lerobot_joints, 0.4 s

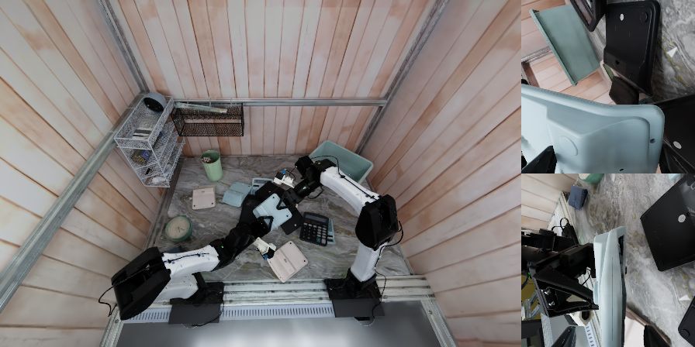R joints 25 107 93 -71 -52 -19, 275 -31 197, -29 74 -61, 59 -36 -72, 50. L joints -54 70 20 27 -9 108, 231 34 131, 67 -64 -38, 0 51 -86, 78. Camera -120 66 893, 63 -2 -78, -3 -100 0
{"right_j1.pos": 25.2, "right_j2.pos": 107.0, "right_j3.pos": 93.3, "right_j4.pos": -71.5, "right_j5.pos": -51.5, "right_j6.pos": -18.8, "right_grip.pos": 57, "left_j1.pos": -53.6, "left_j2.pos": 70.2, "left_j3.pos": 20.4, "left_j4.pos": 27.0, "left_j5.pos": -9.1, "left_j6.pos": 107.9, "left_grip.pos": 89}

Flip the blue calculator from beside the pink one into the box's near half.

{"right_j1.pos": 25.3, "right_j2.pos": 107.0, "right_j3.pos": 93.2, "right_j4.pos": -71.4, "right_j5.pos": -51.5, "right_j6.pos": -18.8, "right_grip.pos": 10, "left_j1.pos": -53.6, "left_j2.pos": 70.0, "left_j3.pos": 20.4, "left_j4.pos": 27.0, "left_j5.pos": -9.1, "left_j6.pos": 107.9, "left_grip.pos": 64}
